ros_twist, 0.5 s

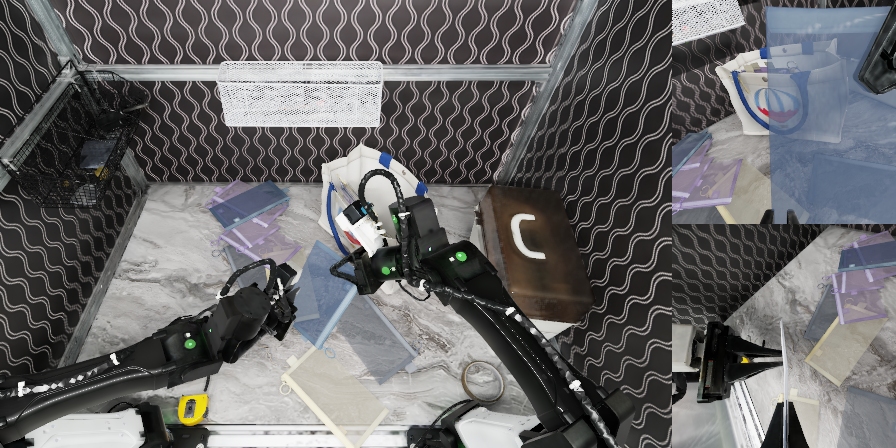R 243 -60 293, 23 81 -54, 75 -50 -44, 2. L 240 29 219, 77 -47 -43, -58 -79 -19, 10. Camera -129 -55 885, 63 0 -78, 0 -100 0

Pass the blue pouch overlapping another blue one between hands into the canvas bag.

right_twist: {linear: {x: -0.001, y: 0.002, z: 0.001}, angular: {x: 0.00, y: -0.01, z: 0.02}}
right_gripper: {position: 0.000}
left_twist: {linear: {x: 0.002, y: 0.002, z: 0.002}, angular: {x: 0.00, y: -0.01, z: 0.00}}
left_gripper: {position: 0.033}
